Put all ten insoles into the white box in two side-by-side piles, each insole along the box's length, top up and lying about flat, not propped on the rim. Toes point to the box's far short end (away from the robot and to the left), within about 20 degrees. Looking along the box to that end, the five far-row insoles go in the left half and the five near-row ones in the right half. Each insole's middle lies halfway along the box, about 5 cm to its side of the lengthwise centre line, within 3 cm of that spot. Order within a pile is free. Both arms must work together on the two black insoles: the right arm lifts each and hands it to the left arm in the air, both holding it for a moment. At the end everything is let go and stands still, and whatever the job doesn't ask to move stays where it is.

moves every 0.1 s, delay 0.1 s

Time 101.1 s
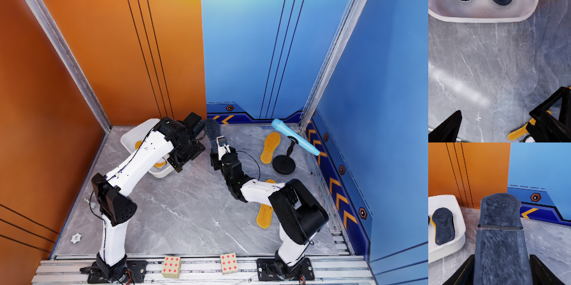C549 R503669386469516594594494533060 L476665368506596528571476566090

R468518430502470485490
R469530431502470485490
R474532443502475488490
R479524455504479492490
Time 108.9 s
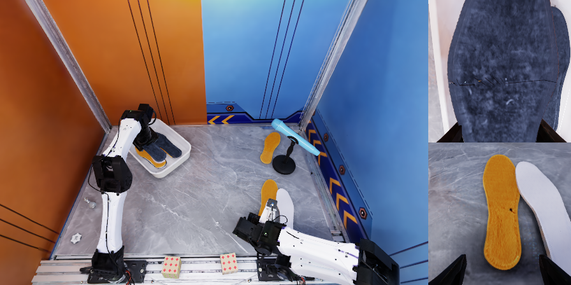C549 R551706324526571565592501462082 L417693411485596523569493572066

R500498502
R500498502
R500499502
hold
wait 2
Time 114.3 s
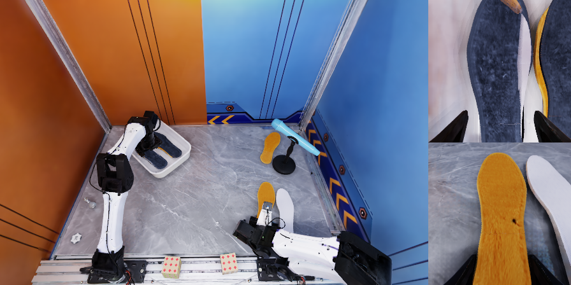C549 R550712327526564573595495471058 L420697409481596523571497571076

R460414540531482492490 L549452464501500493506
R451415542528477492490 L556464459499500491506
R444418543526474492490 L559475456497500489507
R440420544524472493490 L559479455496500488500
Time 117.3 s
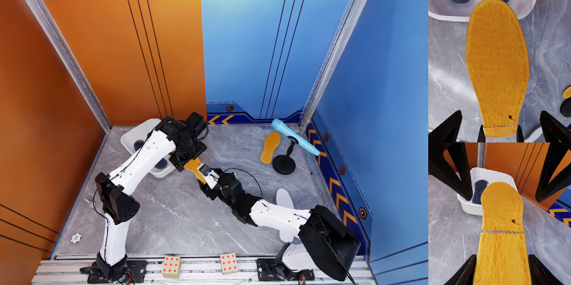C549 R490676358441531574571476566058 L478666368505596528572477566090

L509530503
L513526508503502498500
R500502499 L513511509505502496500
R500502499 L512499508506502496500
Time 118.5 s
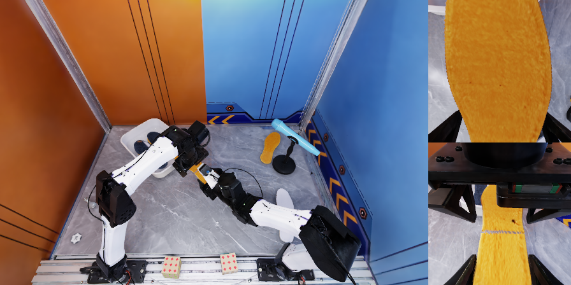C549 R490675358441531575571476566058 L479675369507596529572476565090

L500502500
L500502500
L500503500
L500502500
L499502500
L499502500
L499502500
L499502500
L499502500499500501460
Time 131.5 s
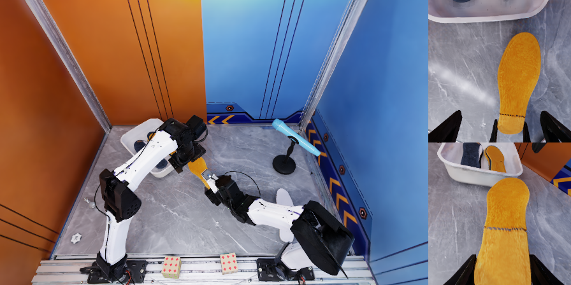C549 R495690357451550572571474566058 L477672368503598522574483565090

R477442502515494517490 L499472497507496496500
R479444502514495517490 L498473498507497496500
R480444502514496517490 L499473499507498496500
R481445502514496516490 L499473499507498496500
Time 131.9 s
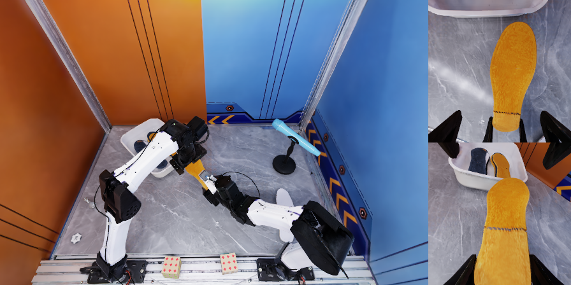C549 R494689357449547572570474567058 L477671368503597522573483566090

R483448502513497516490 L499475499507499497500
R486454504511498514490 L500482500505499498500
R490466505508499510490 L500490502503499499500
R493478505506500507490 L501497502
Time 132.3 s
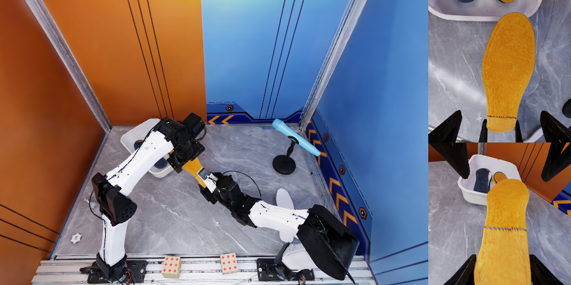C549 R490680356443536573570475567058 L476665368506596528571476566090

R495485504504500505490 L501502501
R497491502502500503490 L501503501
R499496501 L501503501
L501503501
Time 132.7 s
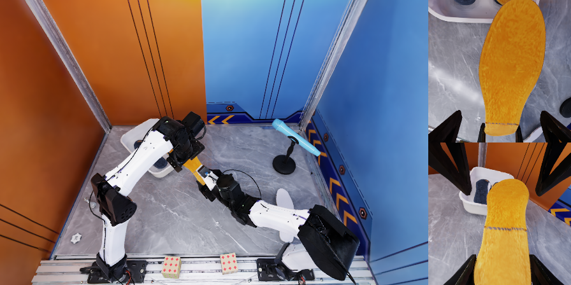C549 R489676357441532575571476566058 L476664368506596528571476567090

L501504501
L501504501
L501504501
L501504501
L501504501
L501504501
L507514502500504500500
L512525504500508500500
L513532504500508500500
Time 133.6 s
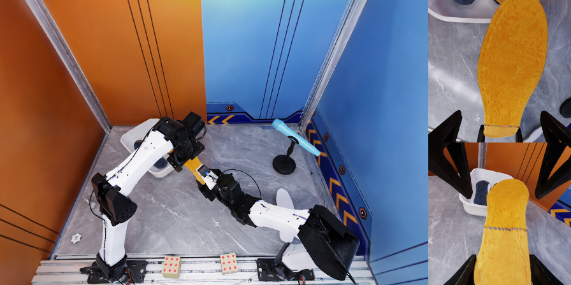C549 R489676357441531575571476566058 L476668368505596527572477566090

L513529505501506499500
L511516505502504497500
L508505505503503497500
L506500503502503497500
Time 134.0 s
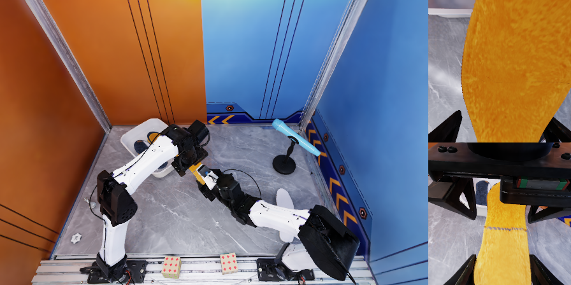C549 R489676357441531575571476566058 L479675369505596527574478563090

L504499500501503498500
L503500498
L502500498
L502500498
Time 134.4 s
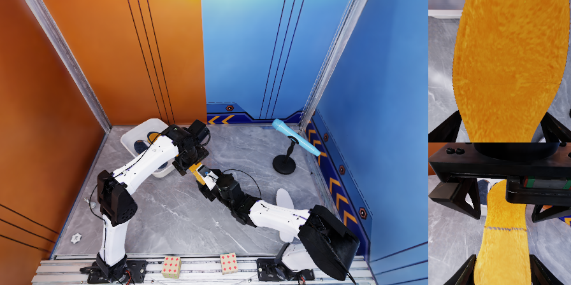C549 R489676357441532574571476566058 L479675370506596528575477562090

L501499498
L501497498
L500497498
L500495499
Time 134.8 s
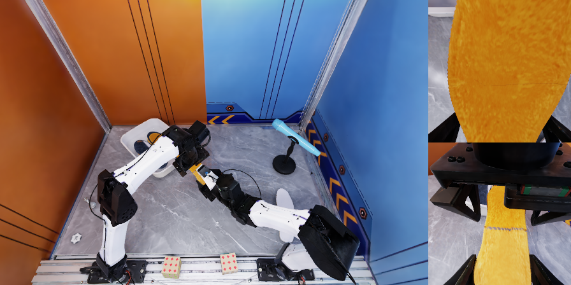C549 R489676357441532574571476566058 L480676370507596527576477561090

L500495499
L500495499
L499495499
L499497500501499499460
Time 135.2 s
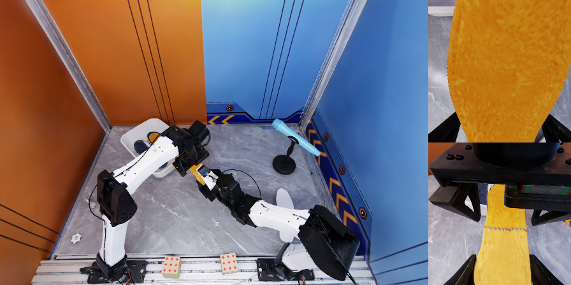C549 R489676357441532574571476566058 L480675369508596528576476561090

L499499500500499500460
L500501500500499500466
L500502501500499500478
L500502501500499500478
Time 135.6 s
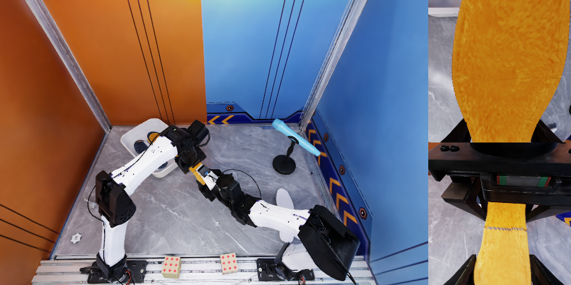C549 R489676357441532575571476566058 L480675369508596528576476561061

L500502501500499500478
R500500500500500500528
R500500500500500500528
R500500500500500500521
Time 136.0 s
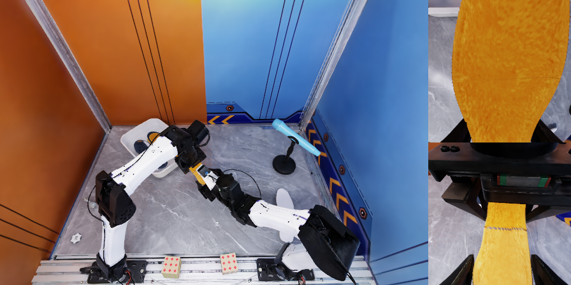C549 R489676357441532574571476566074 L480675369508596528575476561061

hold
hold
hold
R509492489500501500500
R519485476499502499500
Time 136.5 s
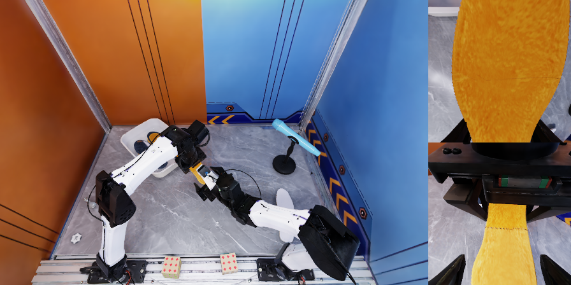C549 R489675357441532574571476566085 L480675369508596528575476561061

R539494467493510496500 L489501511
R556516465485518492500 L479501522
R568544470476525487500 L461503535499500502490
R574562472471529484500 L446506545499499503490
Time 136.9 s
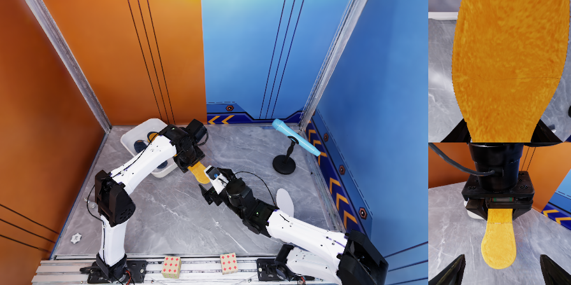C549 R500665346446532578577482561085 L475675373507596528574476563061

R577567472469530484500 L439511548499499505490
R580566470469530485500 L437516544497500506490
R582562468469530487500 L439521541497501506490
R583559467469531488500 L439522541497501506490
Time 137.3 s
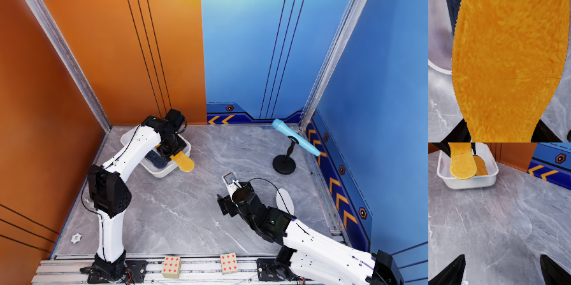C549 R519677339468556577589490544085 L453678388501596528570479568061

R584557465468530490495 L439525540497501506490
R583555462468529491495 L439525542497501506490
R581554459468527495500 L440527541497501506490
R575554455467524497500 L440527540497501507490
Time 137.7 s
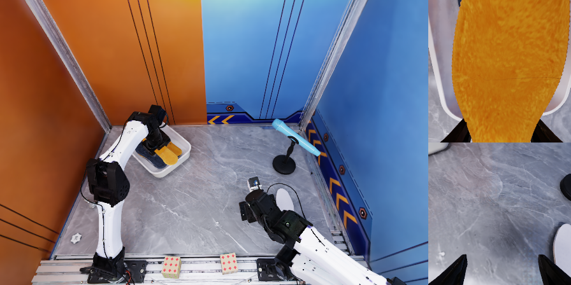C549 R540686334491572569598495519080 L435684399496597525568484572061

R571554452466521500500 L450524530496502506490
R565553451466517503500 L459520521496502506490
R548547455471509505500 L476513509496503505490
R531539461476501507500 L487508502497503504490
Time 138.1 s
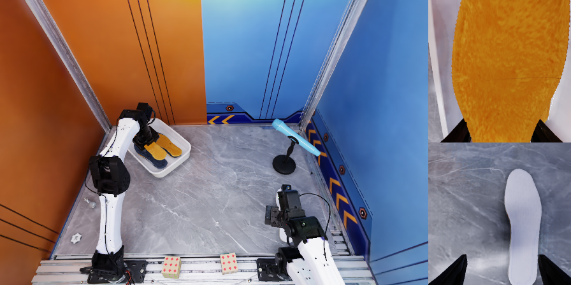C549 R571699323513589545597498476080 L419691409492597524567487573061

R506528474483491506500 L494506499497503503490
R496520483488489505500 L495505500498502503490
R489514488492489503500 L495505500498502502490
R492512489493493503500 L495506500498502502490
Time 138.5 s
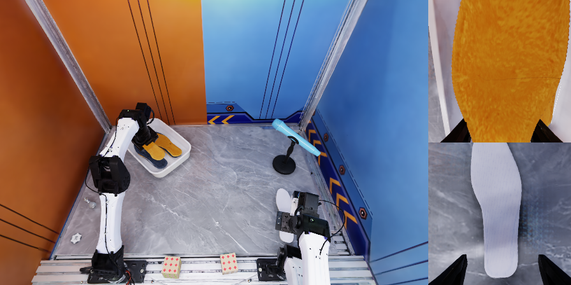C549 R574703320509592537598499480080 L419691409492597524568488573061

R493512488493495502500 L495505500498502502490
R494512488493496502500 L496505500
R495511489494497502500 L496504500
R497507493495498502500 L497501500
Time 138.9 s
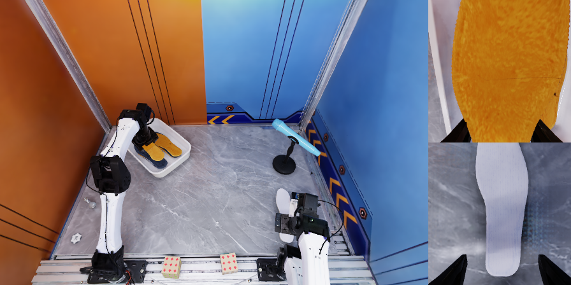C549 R573705318506594534599499483080 L418692409491597522570490571061

R498503496 L498500500
hold
hold
hold
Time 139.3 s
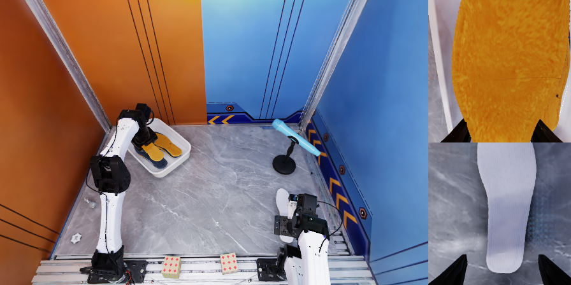C549 R572706316504595531599500485080 L418692409490597522569491571061

R501499501
R501499501
R501499501
R501499501
hold
R500499502
R500499501
R502509501501502499500 L500510501499499500490
R504519500501503499500 L498519502498500500490
R504525501501503499500 L497528503497500501490
R505525503501503499500 L497535504496500501490
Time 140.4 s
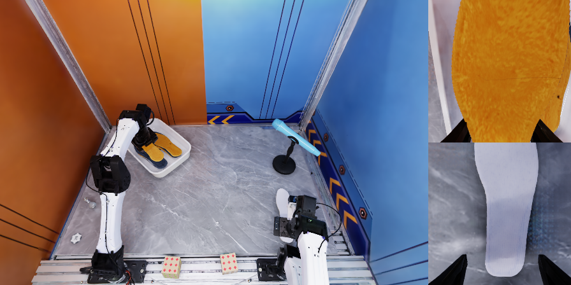C549 R572710316504595530599500484080 L418694409490597522569491571061

R505517507502502499500 L496536504497500501490
R504514507502502499500 L495534504
R503511506 L495528504
R503510505 L496522506501500501490
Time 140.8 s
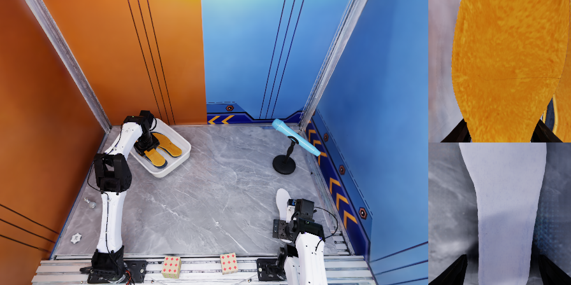C549 R573716316505595530599500483080 L417705409490598517569495572061

R503507504 L497513506
R502506503 L498509504
R501506500 L498507502
R500506499 L498506500
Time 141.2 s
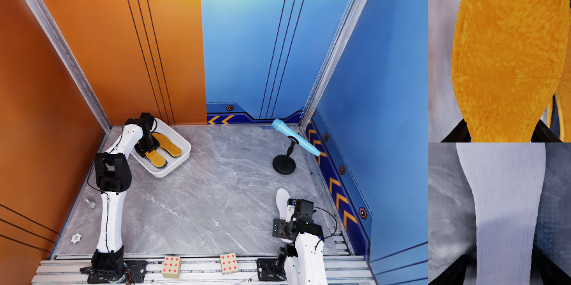C549 R573717317505594532599500483080 L417707410490598519569494572061

R500506498 L498506500
R500506498 L498506499
R501506498 L498505499
R501506498 L498504499
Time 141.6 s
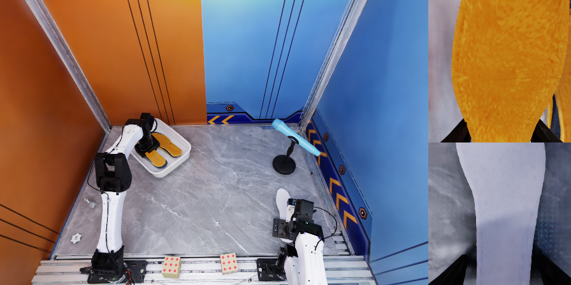C549 R573717317505594532599500483080 L417708410489598519569494572061

R501506498 L499503499
R500506498
R500506498
R501506498
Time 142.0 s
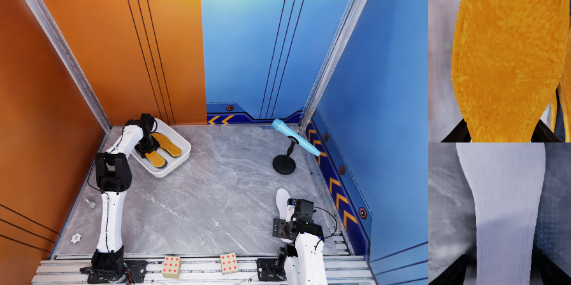C549 R573717317505594532599500483080 L416709410489598518569495572061

R501506498
R501506498499501500460 L500500500500500500514
R500506498499501500460 L500500500500500500510
R499506496498501500472 L500500500500500500508
R499506495497501500485
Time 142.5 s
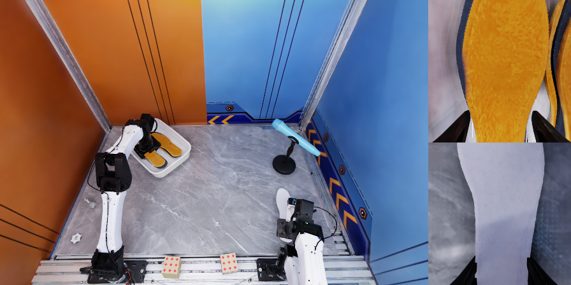C549 R573716318506594534598500483049 L416709410489598518569495572071

R500506495497501500485
R500506495497501500485
R498499498503501499490 L502487498
R496492502509501498490 L503474495501500500500
R494483506515501497490 L509455490502500499500
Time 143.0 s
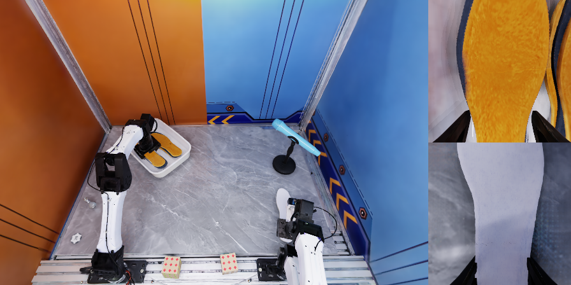C549 R573716318506593537598500483049 L416708410489598517569495572071

R494476510519501496490 L514438487504500498500
R493472512520502496490 L528426481507500497505
R493472511520502497490 L540418476509500495505
R482467515519499497490 L555421469509501493507
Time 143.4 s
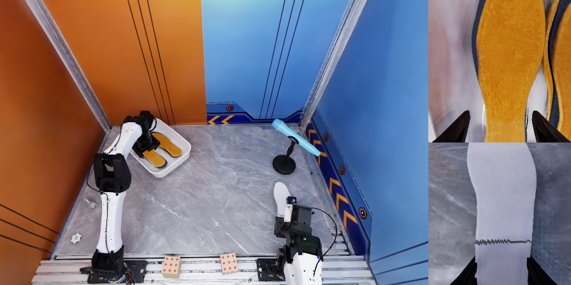C549 R569708323508580559599500487049 L420697406489598518570494571075

R473461520519496496490 L561433463507501492500
R459455525517491495490 L561447459504501491507
R457444533519493495490 L560454458503500490505
R455437541520495497490 L559453459503499490511
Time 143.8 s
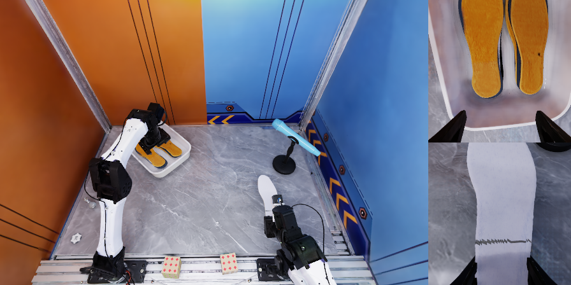C549 R554701326497574567599495511049 L439681397495597525573487567082

R451435545522494499490 L559450459504499489509
R444437548522491502490 L560449456504499490505
R437440548522486503490 L559447455505499489500
R430448548520482503490 L556451452504498491500
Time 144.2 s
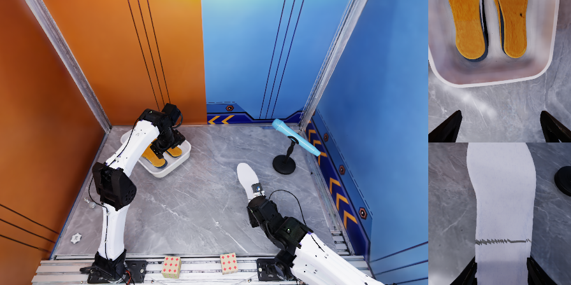C549 R537690336490568573596488524049 L458673386500596527574482565090

R425453547518478502490 L551457450502497492500
R419460547517475502490 L539465455501497494500
R414465546515473503490 L527473461500496496500
R413469543515472504490 L512479474500495497500
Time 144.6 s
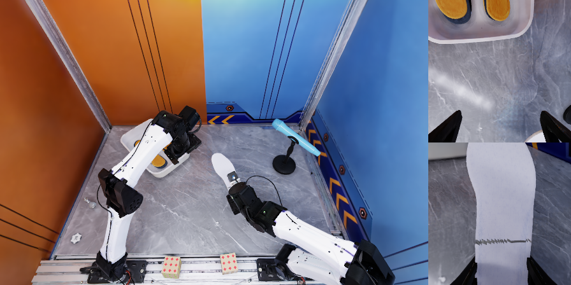C549 R519687347479565573589482541049 L473667375505596527575479563090

R413471541514472504490 L501479485502495497500
R425471534513475505490 L497479491503496497500
R437471528512479505490 L497480493503497497500
R458471518511486505490 L498480492503498497500
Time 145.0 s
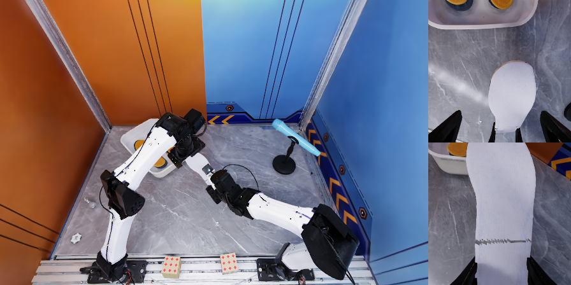C549 R496687358461562568575478563049 L476666372504597525573480565090

R472473511509491505490 L498480492503498497500
R482476507507495505490 L498481493503499497500
R486478506506497505490 L499485495503499498500
R487478506506498505490 L500492498
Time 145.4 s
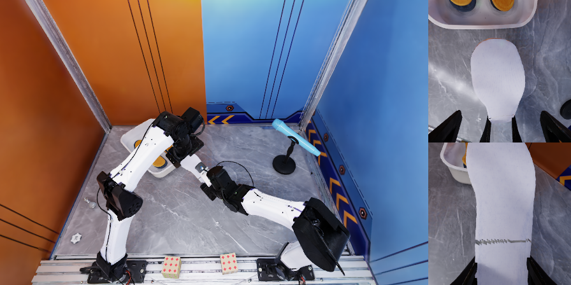C549 R492686359457560568571477566049 L474661370505596528571477566090

R487479506506498505490
R489481505505499504490 L502503501
R493488504503499503490 L502503501
R498496502 L502503501
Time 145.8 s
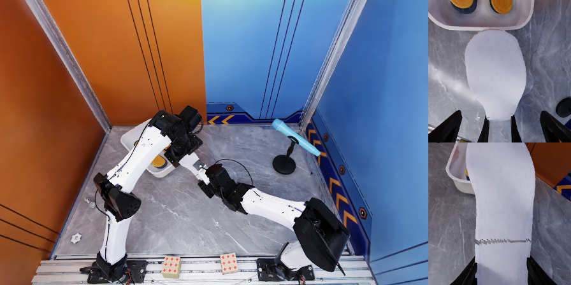C549 R489681361453554570571476566049 L474660370506595529571475566090

R500501500 L502505501
R501502500 L502505501
R502503500 L501505501
R502503500 L501505501
R502503500 L501505501
R502503500 L500505501
R502502500 L500505501
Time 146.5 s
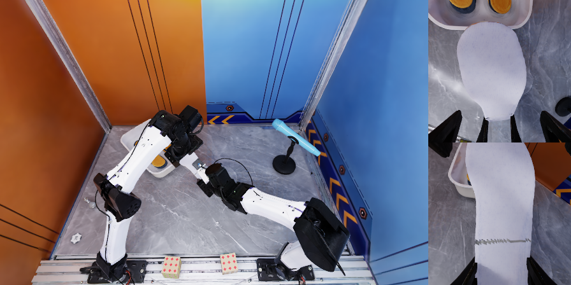C549 R489680361453554570571476566049 L474660370506595529571475566090

R501502499 L500503501
R501502499 L500502501
R501502499 L500502501
R502502500
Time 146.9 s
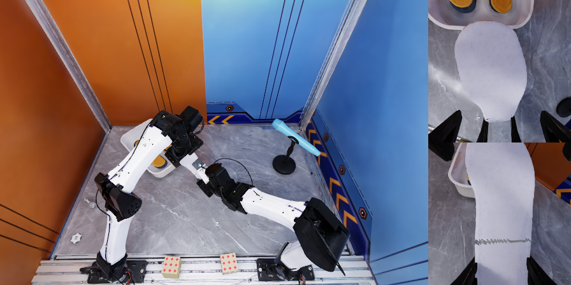C549 R489680361453554570571477566049 L475661370505596528571476566090

R501502499
R501502499
R501502499
R501502499 L499510504499500501500
R501502499 L497519508498499501500
R501502499 L498528510
R501502499 L500529511499500501500
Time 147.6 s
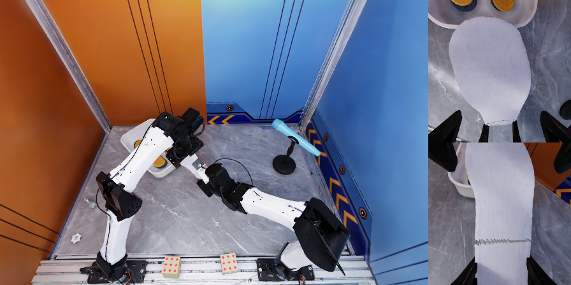C549 R489680361453554570571477566049 L474666371503597525571480567090

R501502499 L502523511
R501502499 L504515511503500498500
L503507509503500498500
L501499507503500498500
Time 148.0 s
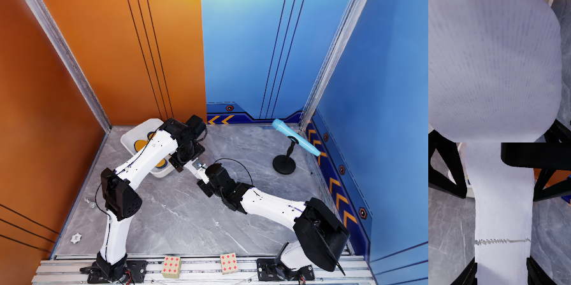C549 R489680361453554570571476566049 L475675373502597524571482568090

L500495505503500498500
L498496503
L498496502
L497496501
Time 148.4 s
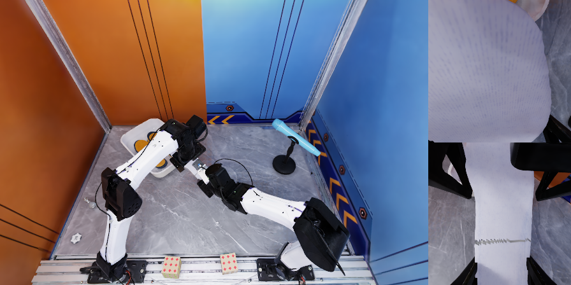C549 R489681360453554569571476567048 L476675374503597525571481568090

L497495501
L497495501
L498494500
L499495499
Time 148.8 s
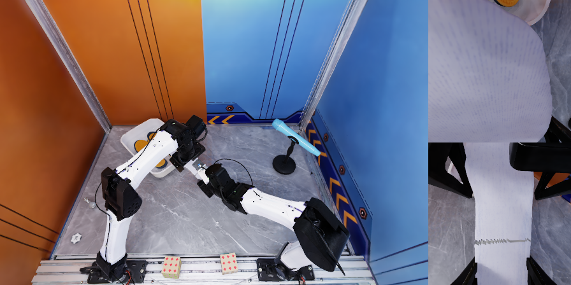C549 R489681360453554569571476567048 L475675374503597525571481568090

L500494499
L500496499
L500497500
L500499500
